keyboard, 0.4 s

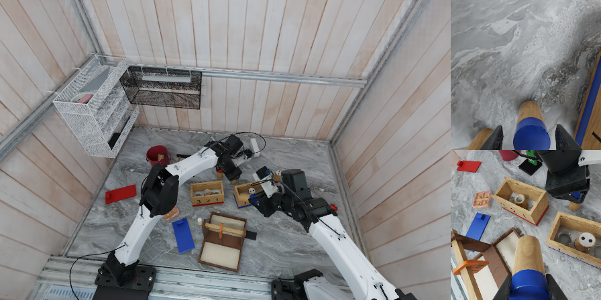R 112 677 345, -62 66 43, 73 27 63, 30. L 54 812 537, 33 92 21, 52 1 -86, 48. Camera 880, 1 77 64, 100 -2 0

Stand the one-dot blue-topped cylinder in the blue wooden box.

R> x11 L> a13 r30 s12 k1 q1 j1
